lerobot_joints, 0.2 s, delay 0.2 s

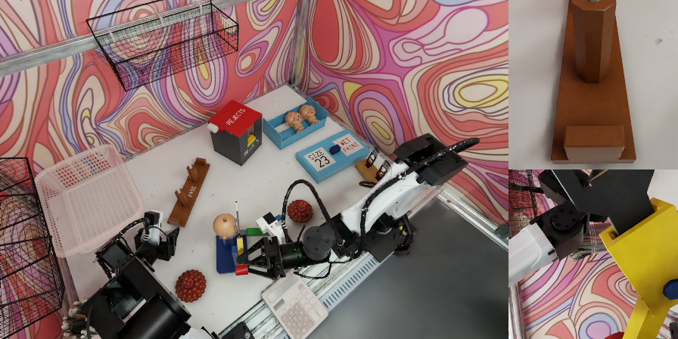R joints 85 93 39 42 23 98, 111 138 176, 48 86 -17, -14 -12 -98, 55. L joints 13 100 37 13 52 43, 368 257 51, 57 -68 -46, -76 -65 1, 58. Camera -49 218 805, 48 -33 -81, -59 -81 -1
{"right_j1.pos": 84.7, "right_j2.pos": 92.8, "right_j3.pos": 39.5, "right_j4.pos": 42.2, "right_j5.pos": 22.5, "right_j6.pos": 98.3, "right_grip.pos": 59, "left_j1.pos": 12.6, "left_j2.pos": 100.3, "left_j3.pos": 37.3, "left_j4.pos": 12.7, "left_j5.pos": 52.4, "left_j6.pos": 43.0, "left_grip.pos": 62}

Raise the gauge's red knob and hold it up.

{"right_j1.pos": 83.6, "right_j2.pos": 90.5, "right_j3.pos": 40.8, "right_j4.pos": 41.6, "right_j5.pos": 21.7, "right_j6.pos": 98.1, "right_grip.pos": 60, "left_j1.pos": 12.6, "left_j2.pos": 100.3, "left_j3.pos": 37.3, "left_j4.pos": 12.7, "left_j5.pos": 52.4, "left_j6.pos": 43.0, "left_grip.pos": 63}
